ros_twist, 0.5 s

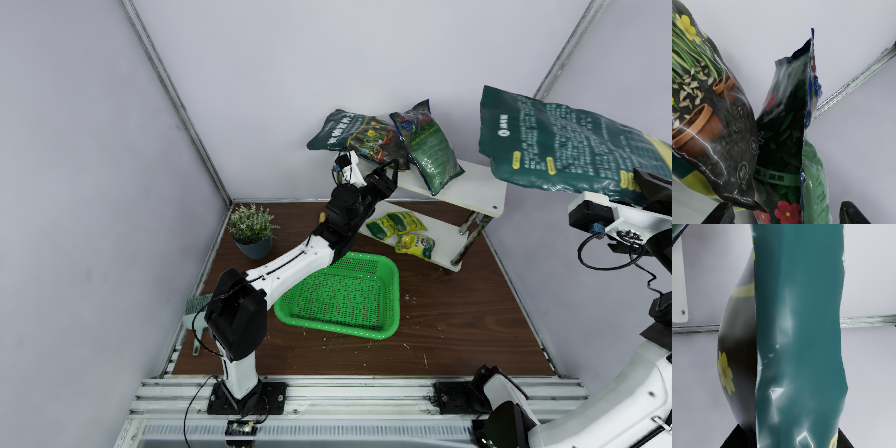R 219 -376 555, 100 -9 1, -1 -6 100, 36. L 449 -69 424, 77 -56 29, -52 -32 79, 57. Camera -49 62 792, 65 0 -76, 0 -100 -1

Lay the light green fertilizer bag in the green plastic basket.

right_twist: {linear: {x: -0.001, y: 0.000, z: 0.000}, angular: {x: 0.00, y: 0.00, z: 0.00}}
right_gripper: {position: 0.000}
left_twist: {linear: {x: 0.081, y: -0.056, z: 0.048}, angular: {x: 0.01, y: -0.02, z: 0.08}}
left_gripper: {position: 0.056}
